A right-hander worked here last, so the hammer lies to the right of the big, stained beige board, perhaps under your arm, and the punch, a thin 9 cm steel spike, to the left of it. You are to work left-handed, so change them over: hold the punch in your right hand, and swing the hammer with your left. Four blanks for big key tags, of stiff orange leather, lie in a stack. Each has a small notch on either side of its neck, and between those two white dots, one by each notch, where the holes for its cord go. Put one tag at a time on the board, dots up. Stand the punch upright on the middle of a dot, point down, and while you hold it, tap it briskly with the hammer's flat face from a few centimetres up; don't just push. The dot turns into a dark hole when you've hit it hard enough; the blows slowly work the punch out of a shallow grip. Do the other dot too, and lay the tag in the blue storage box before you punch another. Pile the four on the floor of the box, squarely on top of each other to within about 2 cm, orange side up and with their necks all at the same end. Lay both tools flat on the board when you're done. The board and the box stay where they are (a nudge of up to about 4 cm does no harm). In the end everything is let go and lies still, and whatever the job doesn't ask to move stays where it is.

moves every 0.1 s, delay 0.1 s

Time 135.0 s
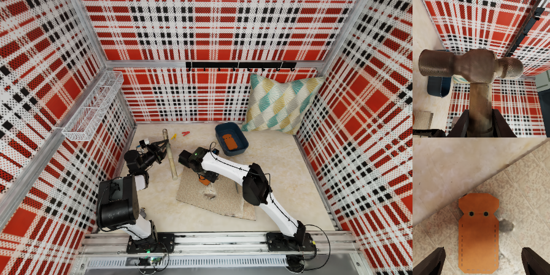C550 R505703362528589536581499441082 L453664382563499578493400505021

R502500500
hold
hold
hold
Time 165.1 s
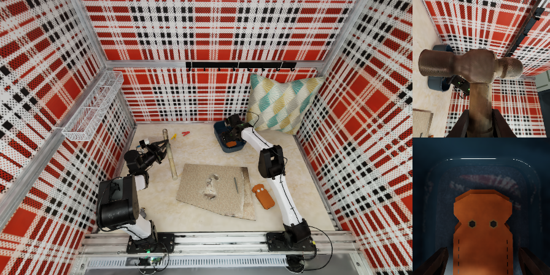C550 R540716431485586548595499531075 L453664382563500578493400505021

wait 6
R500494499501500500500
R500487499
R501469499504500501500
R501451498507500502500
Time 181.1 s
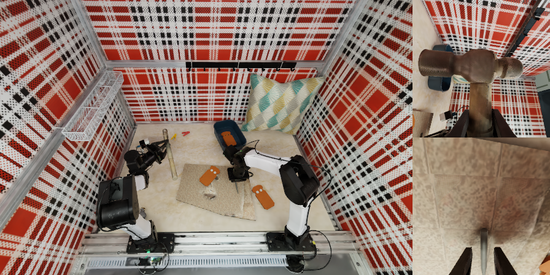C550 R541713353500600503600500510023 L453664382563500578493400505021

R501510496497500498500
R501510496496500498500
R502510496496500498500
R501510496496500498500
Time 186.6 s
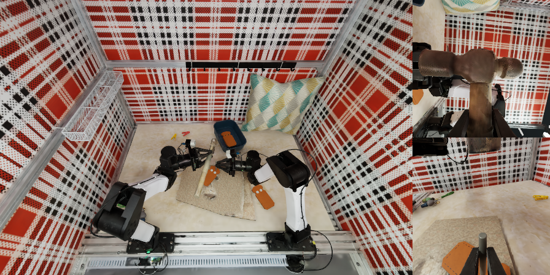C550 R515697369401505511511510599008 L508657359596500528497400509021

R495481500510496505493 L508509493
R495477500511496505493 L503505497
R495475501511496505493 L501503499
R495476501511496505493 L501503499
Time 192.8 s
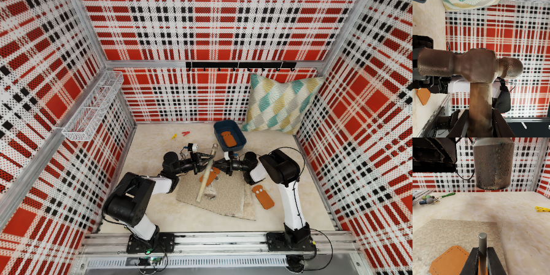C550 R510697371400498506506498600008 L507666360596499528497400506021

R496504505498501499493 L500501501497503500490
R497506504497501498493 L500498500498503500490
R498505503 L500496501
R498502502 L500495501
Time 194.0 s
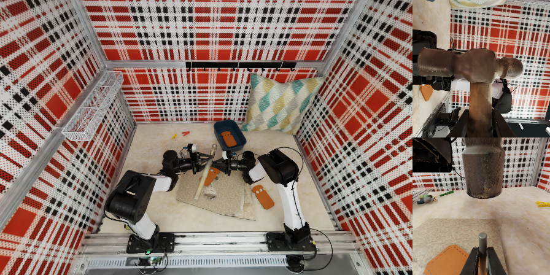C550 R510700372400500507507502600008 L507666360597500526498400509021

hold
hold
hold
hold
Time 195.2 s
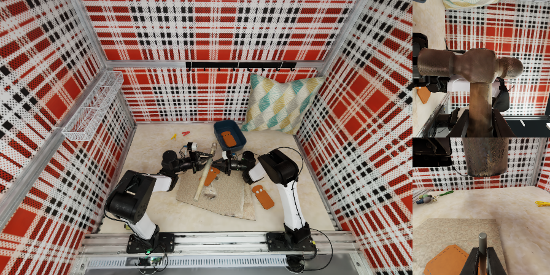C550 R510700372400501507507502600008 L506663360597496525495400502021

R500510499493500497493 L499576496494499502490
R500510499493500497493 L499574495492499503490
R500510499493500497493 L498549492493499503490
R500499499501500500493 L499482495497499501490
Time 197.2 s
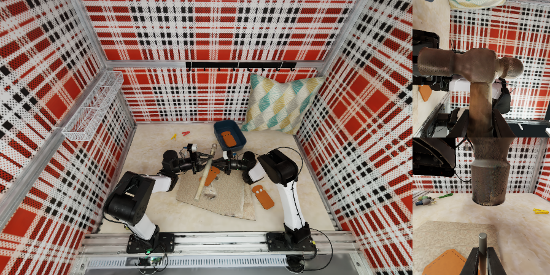C550 R509697372400497507507497600008 L507665360596500526497400509021

L500498500
hold
hold
hold
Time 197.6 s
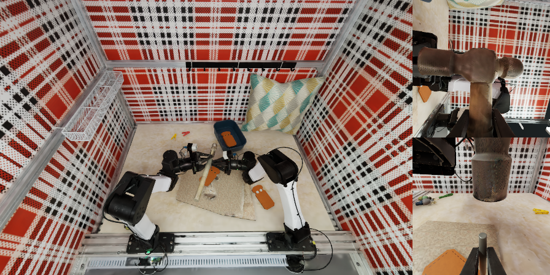C550 R509697372400497507507497600008 L507665360596499526497400508021

hold
L493499504500498500490
L487499509500496500490
R508498498498502497493 L471498519500490500490
R516496496495504495493 L457497528500486500490
R527493492489510488493 L447496532500483500490
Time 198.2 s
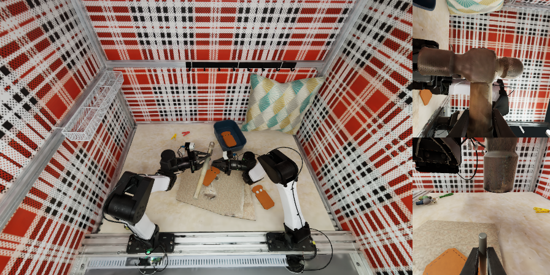C550 R511700371400500508508502600008 L500665365594499534496400508021

R536483494486516484493 L445495530500482500490
R534489494480522477493 L445495526500482500490
R529503493475527472493 L445495522500482500490
R526521490468530467493 L443495518500481500490
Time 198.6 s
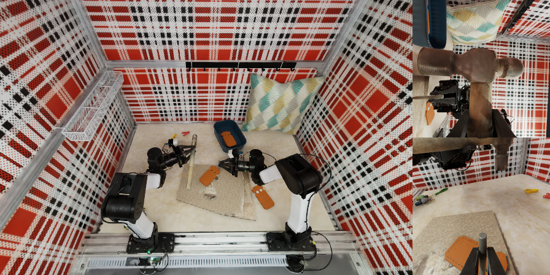C550 R521692369405518525527513595008 L481665375585499553495400507021

R527534485462531463493 L441495515500480500490
R529538481460532462493 L441495513501480500490
R533533482460533461493 L440496513501480500490
R536527481461534462493 L453496509501483500490
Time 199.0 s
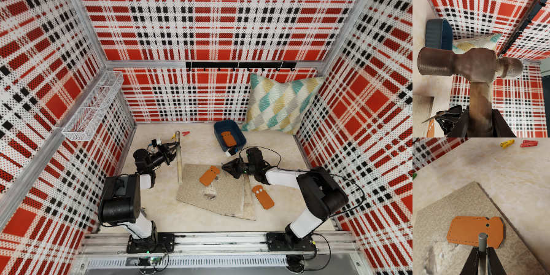C550 R526699364427559535559529575008 L462666380571500570494400506021

R538523479462535462493 L465495506501487500490
R540520476463535462493 L482494502501493500490
R541522473462535461493 L492493500501497500490
R543526470462534461493 L498493498
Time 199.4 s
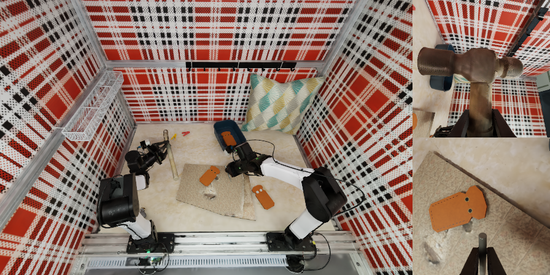C550 R531701362462588528587524543008 L453666382563500577493400506021

R544525466462532462493 L498493498
R538526469471524470493 L499493498
R530526473480517478493 L499493498
R522521478489509486494 L499494498
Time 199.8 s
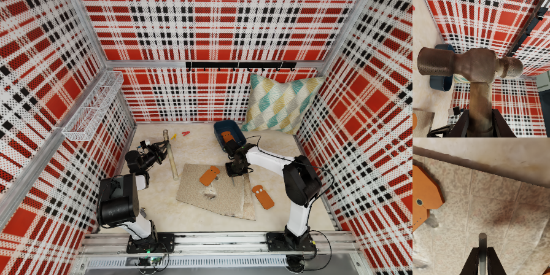C550 R538711357493600505599506514008 L453665382563500577493400505021

R514515485494505491493 L499496499
R509509489497502495493
R507508492498500496493 L499502500
R506505493498499496493 L499502500
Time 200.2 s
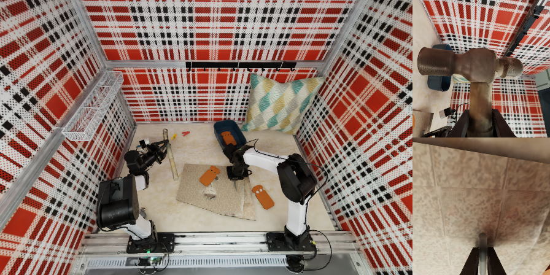C550 R540714355498600501600502509008 L453664382563499577493400504021

R505502494499499496493
R505501494499499496493
R505500494499499497493
R505500493499499497493
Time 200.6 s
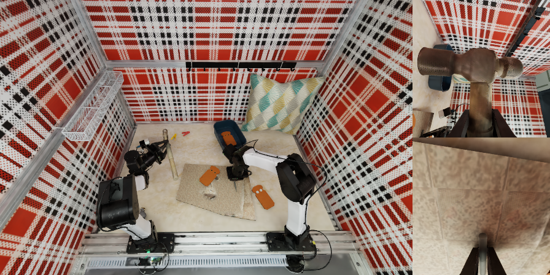C550 R540715355498600502600502509008 L453664382563500578493400505021

R505500494498499497493
R505500494498500497493
R505500494498500497493
R505500494
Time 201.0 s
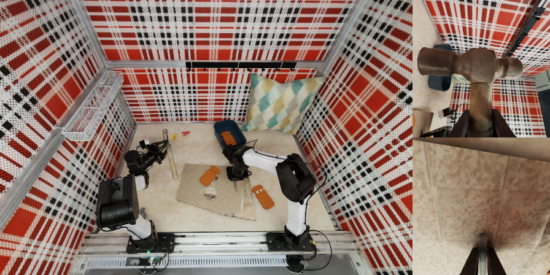C550 R540715355499600502600501509008 L453664382563500578493400505021

R505500494
R505500494
R504500495
R501499498
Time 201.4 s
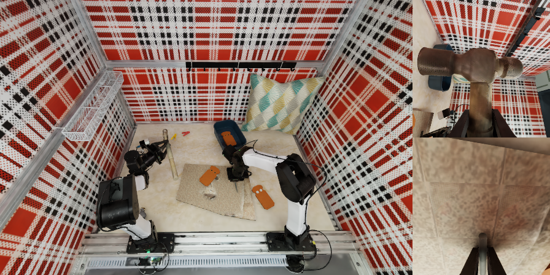C550 R542715354502600500600498509008 L453664382563500578493400505021

R499499501
R498499502
R498499502
R498499502
R498499502
R498499502
R498499502
R498499502
R498499502
R498499502501500502540
R498499502501500502540
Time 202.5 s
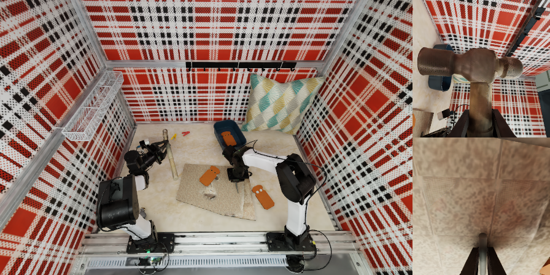C550 R542715353502600499600498509019 L453664382563500578493400505021

R498499502501500502540
R498499502501500501537
R498499502501500501530
R499499502501500501512
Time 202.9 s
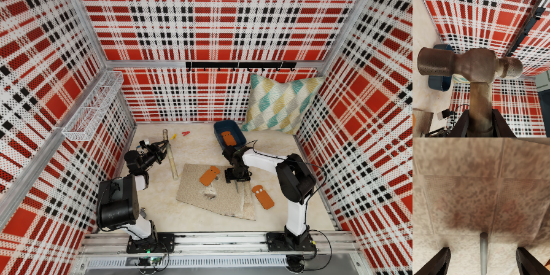C550 R542715353502600499600498509082 L453664382563500578493400505021

R499499503
R499499502
R499499502
hold
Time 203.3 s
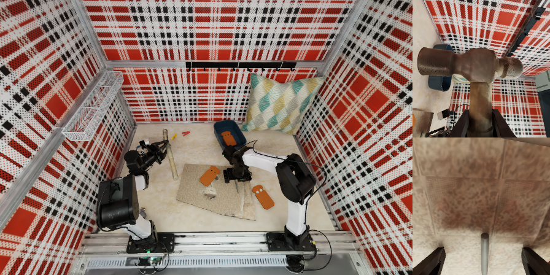C550 R541715353501600499600499509082 L453664382563500578493400505021

hold
R500493500
R500487500
R498472501501501500500
R495458502503503500500
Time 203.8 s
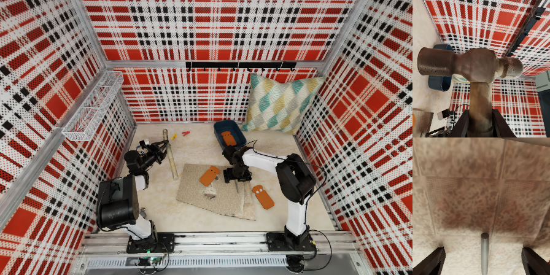C550 R541714353502600499600498509082 L453664382563500578493400505021

R483458505509511498500
R474467505513518496500
R464482504516526492500
R461493507519533491500
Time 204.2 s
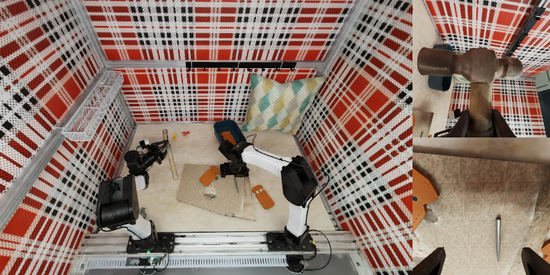C550 R532702355501599511600499499082 L453664382563500578493400505021

R461501512521538490500
R464507514522541488500
R467506515523542488500
R469503515524542488500
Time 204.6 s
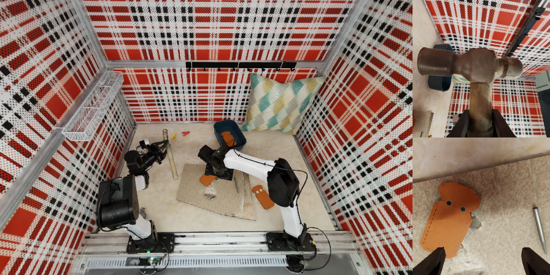C550 R513702358513595528594497466082 L453664382563500578493400505021

R482502511520535489500
R494502507516528489500
R511502502510519489500
R515502501506512490500
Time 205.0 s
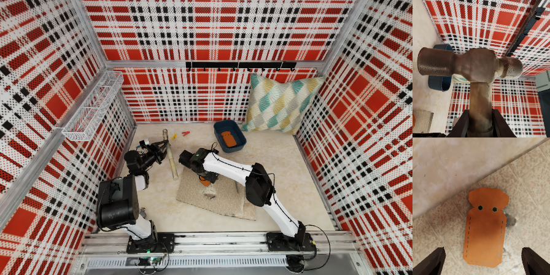C550 R503702361525590537581502441082 L453664382563500578493400505021

R516503499503506491500
R511504500502503492500
R509505501502502493500
R507505501502501493500
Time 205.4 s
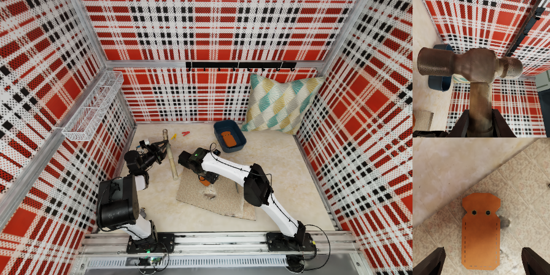C550 R505701361529588537577501437082 L453664382563500578493400505021

R506506501501501494500
R504504500501500496500
hold
hold
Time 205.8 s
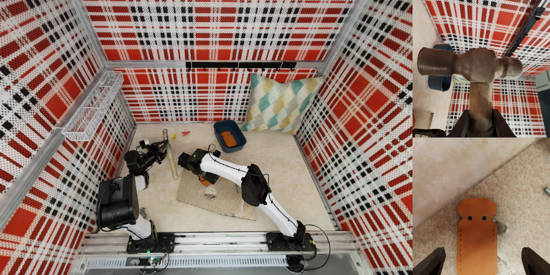C550 R507703361534586538577498436082 L453664382563500578493400505021

hold
hold
hold
hold
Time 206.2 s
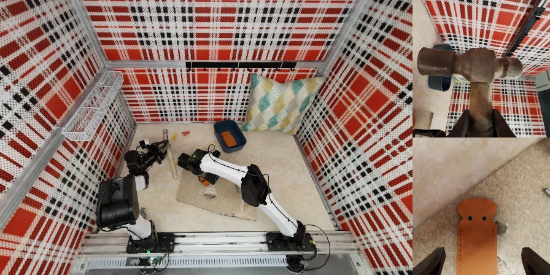C550 R507703361534586538577498436082 L453664382563500578493400505021

hold
R499498500
R499498500
R499498501
R497505502
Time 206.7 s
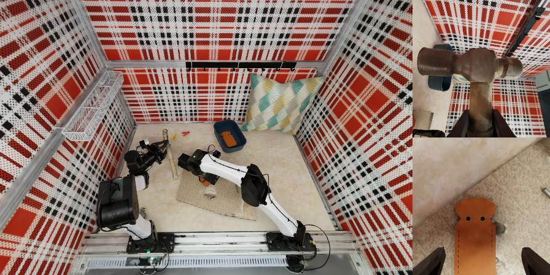C550 R507704361535586538577497436082 L453664382563500578493400505021

R495512504
R493522505
R493531506
R494534505
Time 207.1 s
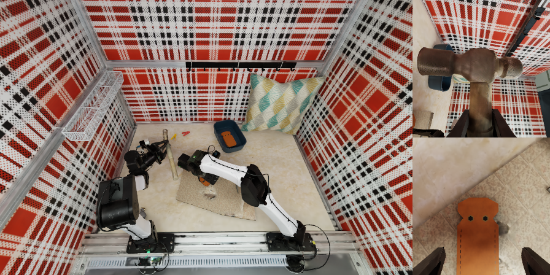C550 R506706362533586539577499436082 L453664382563500578493400505021

R496534504
R498528503
R498521503
R499516502
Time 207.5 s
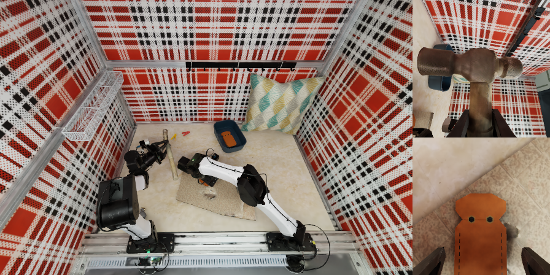C550 R505712362533586539577499436082 L453664382563500578493400505021

R499514502
R500513501
R500512501
R500512501
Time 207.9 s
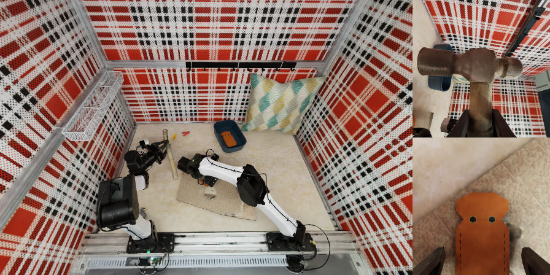C550 R505713362533586539577500436082 L453664382563500578493400505021

R501511501
R500507501
R500502501
hold
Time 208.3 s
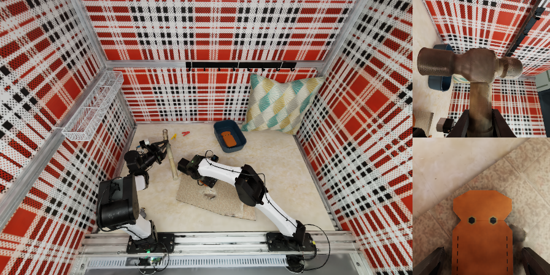C550 R505715362534586539577498436082 L453664382563500578493400505021

hold
R500500500499500500495
R500501500499500500495
R500501500499500500492
R500501499499500500492
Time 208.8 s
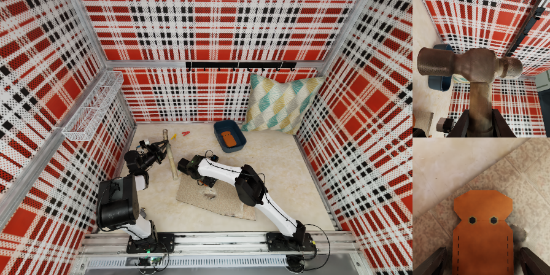C550 R505715362534586539577498436076 L453664382563500578493400505021

R500501499499500500492
R500501499499500500492
R500500499500500500492
R501500499500500500492
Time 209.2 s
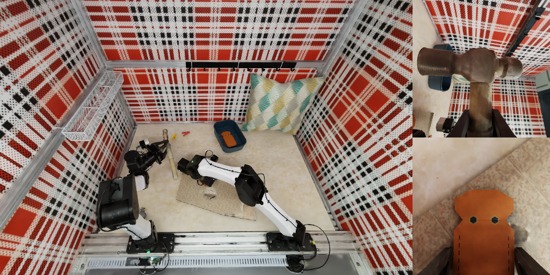C550 R504715362533586539577498437064 L453664382563499578493400505021

R503492499500500500492
R506483500500500500495
R511464503500499500495
R517445505500498500506
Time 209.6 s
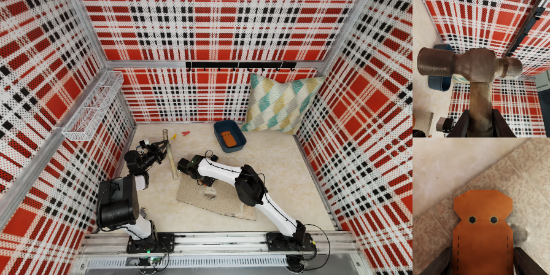C550 R505715362534586538578497437064 L453664382563499578493400505021

R523431521500489501500
R524421538502480503500
R526423554504470504500
R527433563504463503500
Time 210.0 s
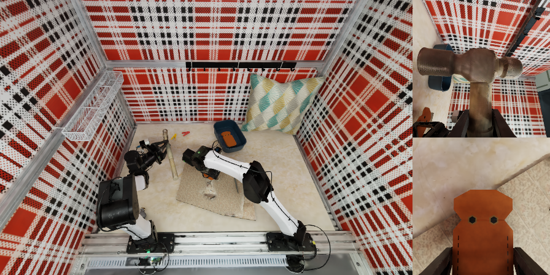C550 R513700371530587539585495448064 L453664382563499578493400505021

R523450564504460502500
R517459565505459503500
R513468562507462503500
R511471560509465505500
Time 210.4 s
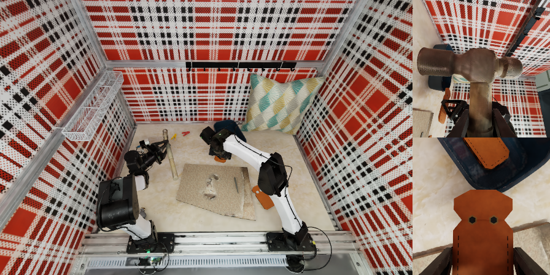C550 R525693390517589543597492478064 L453664382563499578493400505021

R510473559511469506500
R510474559513472506500
R510476560514474506500
R510480561514475506500
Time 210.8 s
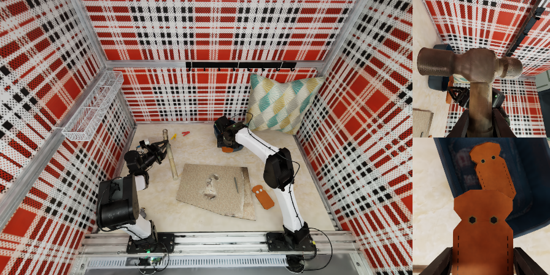C550 R534693405503588547600495503064 L453664382563499578493400505021

R509484563514475506500
R509489563514476505500
R505489552512479505500
R500485541511483504500
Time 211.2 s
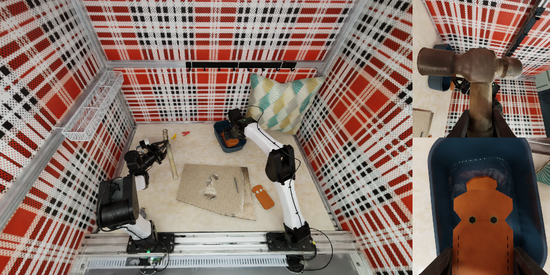C550 R542696422491586550598498521064 L453664382563499578493400505021

R493480527511488504500
R489478517509491504500
R488479510508494504500
R489479510508496504500
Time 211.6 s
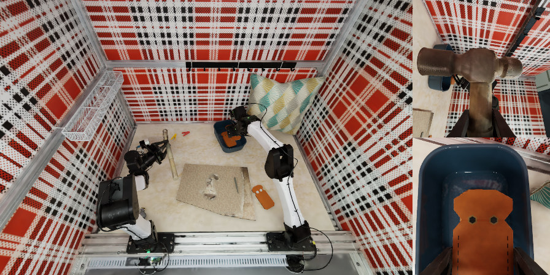C550 R543696427487585551596498529064 L453664382563499578493400505021

R491481510508498504500
R491481510508498504500
R492482510507499504500
R494484507506499503500
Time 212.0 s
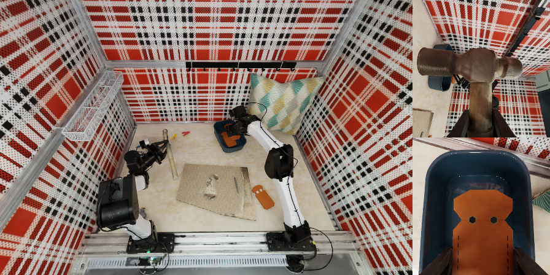C550 R542695428484583553595498530064 L453664382563499578493400505021

R496486505505500502500
R497487503504500502500
R498490501
R499491499
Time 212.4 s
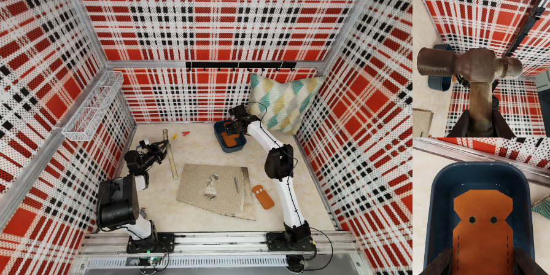C550 R541693430483581556595499531064 L453664382563499578493400505021

R500492498
R501493498
R501495498
R501498498
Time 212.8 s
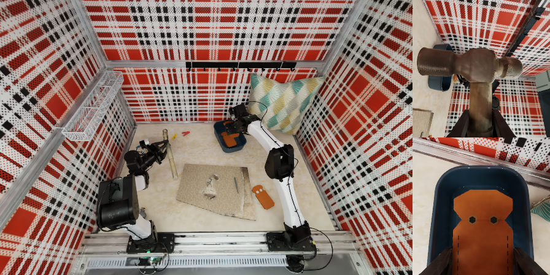C550 R541691429482580557595499531064 L453664382563499578493400505021

hold
R500503499
R500502500
hold
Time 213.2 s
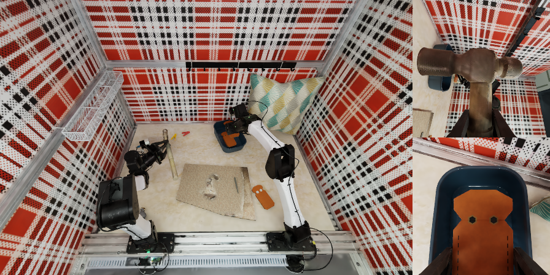C550 R541691429482580557595499531064 L453664382563499578493400505021

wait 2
R500506501499500499500
R499511503
R499523505498500499500
R498535508497500499500
R498545509495500498500
R498555508493500498500
R499556505492500497500
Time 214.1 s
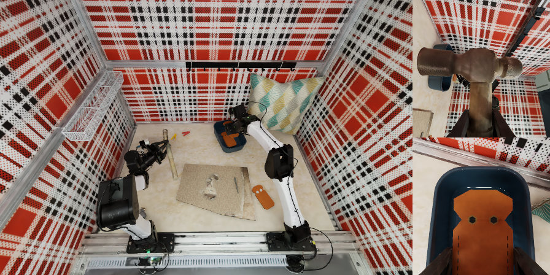C550 R540696431482581556595499531064 L453664382563499578493400505021

R500551501492500497500
R500541502494500498500
R501536501494500498500
R501534500494500498500
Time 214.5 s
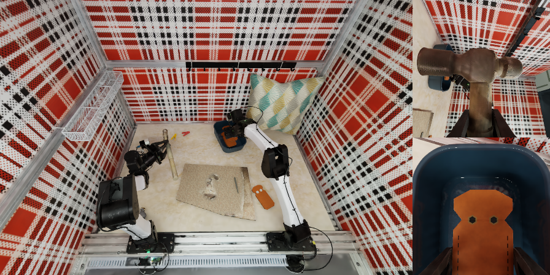C550 R540704431484583553595499531064 L453664382563499578493400505021

R501534499494500498500
R502534497494500498500
R502532496494500498500
R502530496494500498500
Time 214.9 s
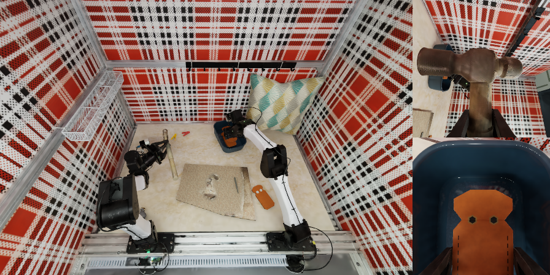C550 R540706432484584552595499531064 L453664382563499578493400505021

R502530496494500498500
R502530496494500498500
R502529497494500498500
R502529497494500498500
R503526496495500498500
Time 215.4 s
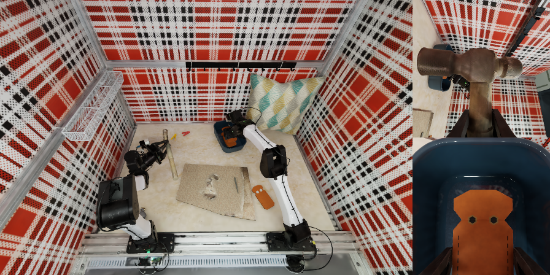C550 R540709432484584551595499531064 L453664382563499578493400505021

R503517495496500499500
R502505498
hold
hold
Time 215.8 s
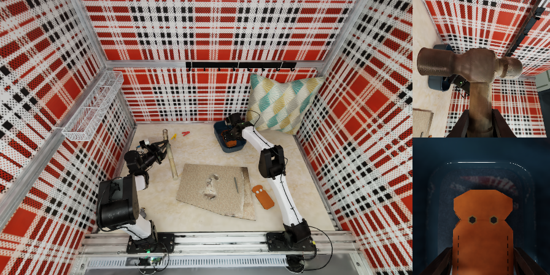C550 R540713431485586548595499531064 L453664382563499578493400505021

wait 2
R501500500500500500514
R501499500500500500511
R501499500500500500506
R500499500
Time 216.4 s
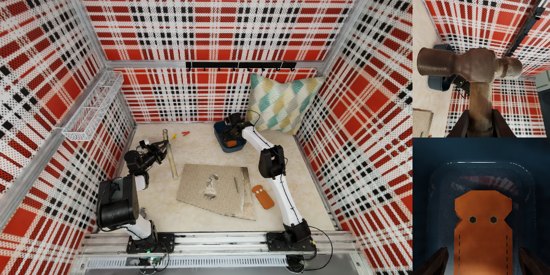C550 R540713431485586548595499532075 L453664382563499578493400505021

R500500499
hold
hold
R500496501
R499495502
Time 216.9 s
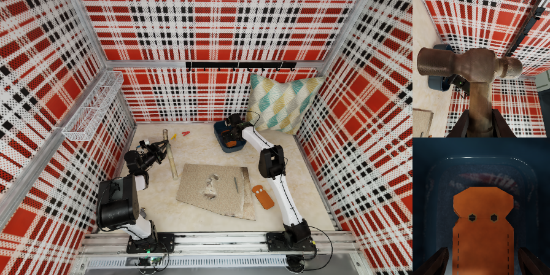C550 R540714430485587547595499532075 L453664382563499578493400505021

R499495502
R499495502
R500495502
R500495502
R500496502
R499496502
R499496501
R499496501
R500497501
R500497501
R500497501
R500497501
R500497501
R500497501
R499498500
R500498500
hold
